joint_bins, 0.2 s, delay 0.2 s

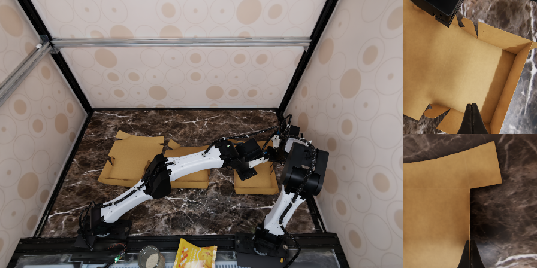R joints -16 109 66 -29 -12 -15, 397 -382 27, 35 12 -93, 5 -99 -11, 1. L joints -65 151 147 -57 0 0, 266 -254 94, 21 -46 -87, -90 -43 1, 0. Camera -177 -82 887, 62 5 -78, 10 -100 1

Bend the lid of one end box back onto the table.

131 126 125 130 132 136 0 128 141 138 130 127 127 0
